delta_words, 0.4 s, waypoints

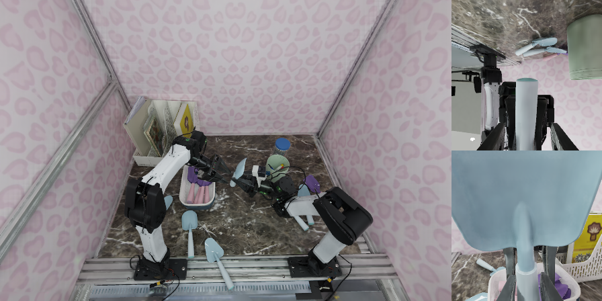R 46 650 401, -95 -21 25, 26 -3 97, 20. L 8 672 416, 82 53 -21, 26 -2 97, 44. Camera 894, 1 77 64, 100 -1 0

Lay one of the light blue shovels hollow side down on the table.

R near 1 tipaway 0 close 20 L right 33 down 16 near 13 tipaway 0 open 1
